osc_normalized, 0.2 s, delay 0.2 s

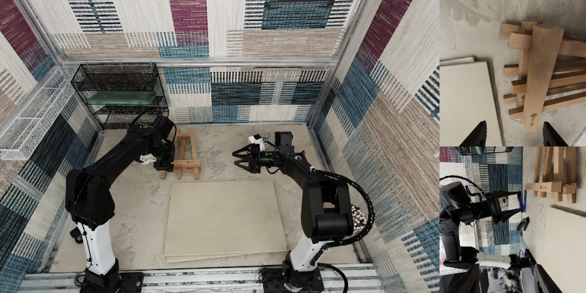R 373 -135 202, 17 97 -19, -5 -18 -98, 55. L 406 131 137, 20 -14 -97, 98 -1 21, 52. Camera -114 -63 879, 63 -1 -78, -2 -100 -1

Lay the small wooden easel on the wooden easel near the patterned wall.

[0.000, 0.000, 0.000, 0.000, 0.000, 0.000, -0.18, -0.003, -0.008, -0.005, 0.006, 0.003, 0.000, -0.13]
